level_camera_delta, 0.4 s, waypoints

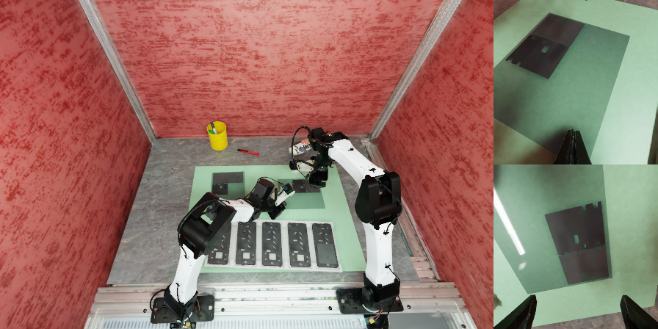R 270 800 534, -1 100 5, 20 -5 98, 77. L 142 865 452, 70 62 34, 43 0 -90, 3. Camera 883, -1 79 61, 100 2 0

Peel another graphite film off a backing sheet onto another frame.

R508540517500475499500 L498508498498500502499
